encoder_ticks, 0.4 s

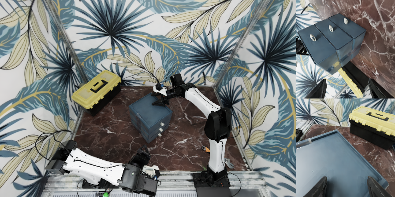R joints 22 120 109 -44 -55 -55, 410 15 235, -3 90 -44, 100 6 5, 68. L joints -104 71 53 -70 -60 23, 103 86 192, 84 -18 -52, -38 50 -78, 66. Camera -114 62 894, 63 -2 -78, -1 -100 1
2296,3415,3283,1545,1417,1425,68,870,2858,2645,1246,1361,2315,66

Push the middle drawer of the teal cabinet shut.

2300,3428,3286,1517,1434,1429,68,860,2852,2659,1223,1337,2293,67
